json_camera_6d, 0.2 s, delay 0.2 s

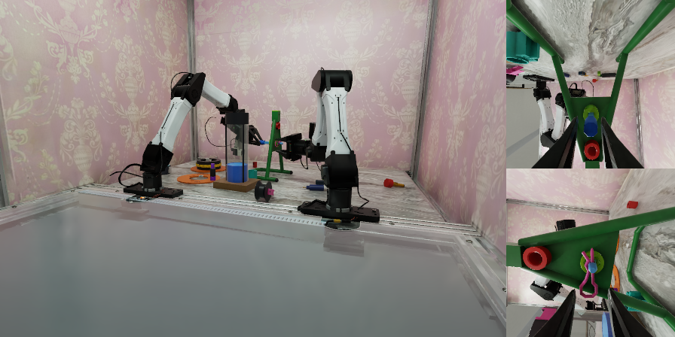R 102 -94 1183, -76 -14 64, 5 96 27, 42. L 27 -111 1263, 77 57 -29, 47 -19 86, 31. Camera 273, 0 -98 -19
{"right": {"position": [0.102, -0.094, 1.183], "rotation": [0.648, -0.235, 0.725, 0.050, 0.962, 0.267], "gripper": 0.042}, "left": {"position": [0.027, -0.111, 1.263], "rotation": [-0.441, 0.799, 0.409, 0.467, -0.185, 0.865], "gripper": 0.031}}

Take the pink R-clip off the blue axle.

{"right": {"position": [0.103, -0.098, 1.186], "rotation": [0.651, -0.249, 0.717, 0.050, 0.957, 0.287], "gripper": 0.042}, "left": {"position": [0.025, -0.114, 1.263], "rotation": [-0.448, 0.786, 0.425, 0.462, -0.204, 0.863], "gripper": 0.031}}
